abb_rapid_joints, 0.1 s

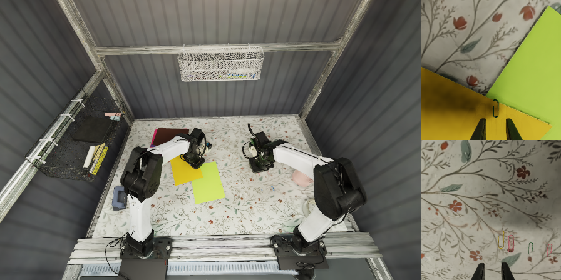R joints 19 99 63 -43 2 6, 325 -190 61, 20 5 -98, 24 -97 0, 17. L joints -26 119 85 -48 3 18, 371 113 33, 10 -10 -99, -71 -71 0, 20. Camera -79 23 821, 62 2 -79, -1 -100 -3
T_ROB_R: MoveAbsJ [19.0,98.8,63.5,-42.8,1.8,6.1], vmax, fine, tool0;
T_ROB_R: g_MoveTo 16.9;
T_ROB_L: MoveAbsJ [-26.1,118.6,84.9,-48.4,2.6,18.2], vmax, fine, tool0;
T_ROB_L: g_MoveTo 19.7;

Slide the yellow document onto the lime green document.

T_ROB_R: g_MoveTo 16.6;
T_ROB_L: MoveAbsJ [-26.1,119.9,83.8,-46.5,2.4,18.4], vmax, fine, tool0;
T_ROB_L: g_MoveTo 18.7;
